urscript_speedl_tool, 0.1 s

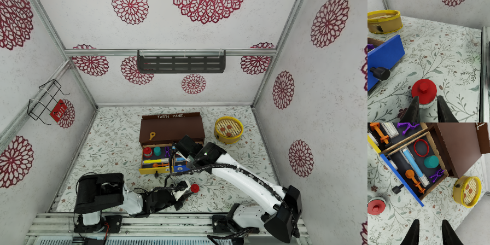R 51 679 369, 1 84 55, 43 -50 75, 27. L 18 834 270, 83 35 43, 46 1 -89, 24. Camera 894, -1 77 64, 100 1 0

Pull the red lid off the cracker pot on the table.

speedl(in_tool([0.000, 0.000, 0.000, 0.00, 0.00, 0.00]), a=5) # right
rq_move(177) # right
speedl(in_tool([-0.006, 0.003, 0.001, 0.00, -0.03, 0.01]), a=5) # left
rq_move(187) # left
